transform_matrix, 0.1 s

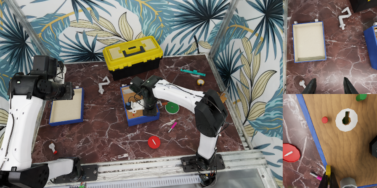R 245 -65 110, 1 1 -100, 100 -9 1, 6. L 273 284 302, 48 0 -88, 0 -100 -1, 45. Camera -139 -7 882, 55 -3 -84, -8 -100 -1
right matrix: 0.086 0.996 0.009 0.245 0.996 -0.086 0.010 -0.065 0.011 0.008 -1.000 0.110; gripper: 0.006
left matrix: 0.877 -0.004 0.481 0.273 -0.007 -1.000 0.004 0.284 0.481 -0.007 -0.877 0.302; gripper: 0.045

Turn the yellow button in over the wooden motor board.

right matrix: 0.482 0.876 0.006 0.246 0.876 -0.482 0.018 -0.064 0.018 -0.004 -1.000 0.110; gripper: 0.000
left matrix: 0.876 -0.004 0.482 0.273 -0.007 -1.000 0.004 0.284 0.482 -0.006 -0.876 0.302; gripper: 0.044
